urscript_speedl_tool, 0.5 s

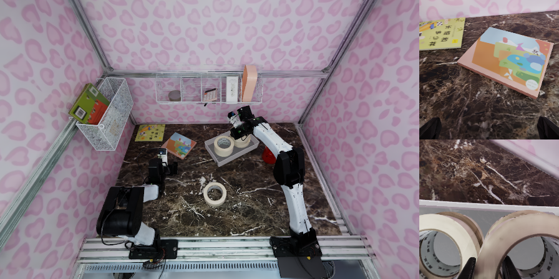R 136 769 661, -31 83 46, 84 1 54, 25. L -236 805 501, 0 46 89, 100 6 -3, 92. Camera 879, 0 78 63, 100 1 0

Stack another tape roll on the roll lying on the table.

speedl(in_tool([0.018, 0.001, -0.015, -0.01, 0.03, 0.00]), a=5) # right
rq_move(197) # right
speedl(in_tool([0.000, 0.000, 0.000, 0.00, 0.00, 0.00]), a=5) # left
rq_move(0) # left
